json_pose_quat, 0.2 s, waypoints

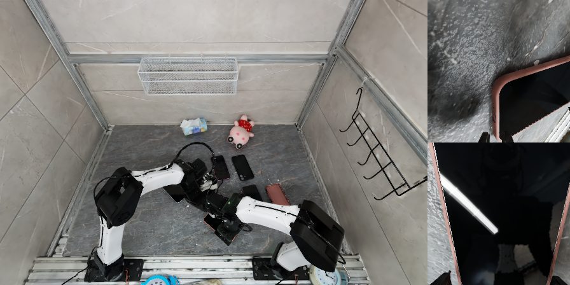R 127 -129 31, -1 -1 -100, 75 -66 0, 71. L 219 -21 36, -35 -41 -84, -54 -65 54, 12. Camera -117 -57 888, 64 -1 -77, -1 -100 0
{"right": {"position": [0.127, -0.129, 0.031], "rotation": [0.001, 0.912, 0.409, -0.009], "gripper": 0.071}, "left": {"position": [0.219, -0.021, 0.036], "rotation": [0.262, 0.902, -0.330, -0.099], "gripper": 0.012}}

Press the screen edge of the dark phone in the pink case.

{"right": {"position": [0.126, -0.130, 0.029], "rotation": [0.003, 0.912, 0.410, -0.011]}, "left": {"rotation": [0.262, 0.901, -0.330, -0.098], "gripper": 0.011}}
